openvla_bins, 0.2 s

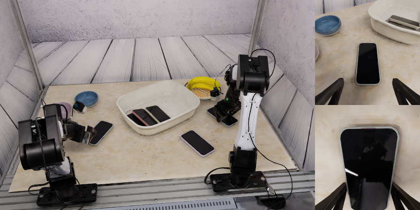R 321 55 1326, -8 73 68, 82 -33 46, 75. L -300 102 1155, 36 2 93, 90 24 -36, 86. Camera 865, -1 -80 -60

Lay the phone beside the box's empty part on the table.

129 128 128 128 128 129 255 128 128 128 128 128 128 255
